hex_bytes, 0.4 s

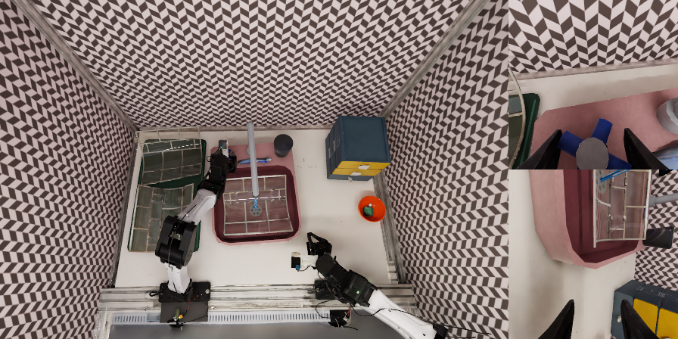R 205 1023 93, -33 60 73, -4 -78 62, 42. L -125 1038 455, 8 51 86, 100 0 -10, 58. Camera 1150, 0 94 35, 100 0 0

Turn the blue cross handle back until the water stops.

8008008008008008008BD7ED81A7F855B8029B28B0
